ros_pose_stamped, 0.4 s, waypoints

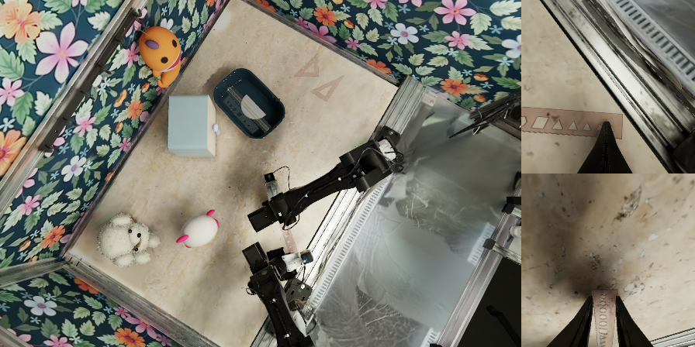R 202 33 14, 0 0 -100, -65 -76 0, 30. L 78 147 16, -35 -48 -80, -80 60 -1, 0. Camera 255 56 1088, 5 -9 -99, -86 -51 0
right_pose: {position: {x: 0.2015, y: 0.0333, z: 0.0135}, orientation: {x: -0.937, y: 0.348, z: 0.000, w: 0.000}}
right_gripper: {position: 0.0299}
left_pose: {position: {x: 0.0777, y: 0.1471, z: 0.0163}, orientation: {x: 0.423, y: -0.850, z: 0.143, w: 0.278}}
left_gripper: {position: 0.0000}

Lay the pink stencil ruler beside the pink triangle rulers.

right_pose: {position: {x: 0.2024, y: 0.0341, z: 0.0326}, orientation: {x: -0.937, y: 0.348, z: -0.023, w: -0.008}}
right_gripper: {position: 0.0249}
left_pose: {position: {x: 0.0716, y: 0.1532, z: 0.0034}, orientation: {x: 0.427, y: -0.852, z: 0.130, w: 0.272}}
